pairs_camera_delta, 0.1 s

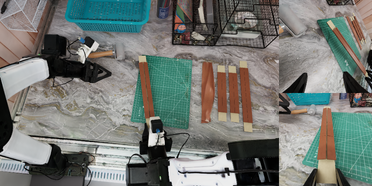R 41 115 664, -12 -68 72, 99 -8 9, 29. L -135 -79 717, 80 2 60, 58 27 -77, 64. Camera 721, -4 -36 -93

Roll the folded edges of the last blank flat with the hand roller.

R: position x=+12 y=+19 z=+31 rotation rx=+0.6 ry=+5.6 rz=-1.6 grip=-29 | L: position x=+0 y=-32 z=+9 rotation rx=+17.5 ry=+3.1 rz=+15.0 grip=-1
